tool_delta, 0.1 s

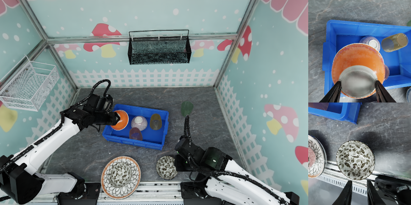R 107 723 218, -33 92 23, 94 31 9, 24. L -223 668 437, 28 82 50, 96 -19 -22, 52. Camera 880, -1 77 63, 100 1 0

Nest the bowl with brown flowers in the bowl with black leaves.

R496527514485504505501 L503494504506500504485
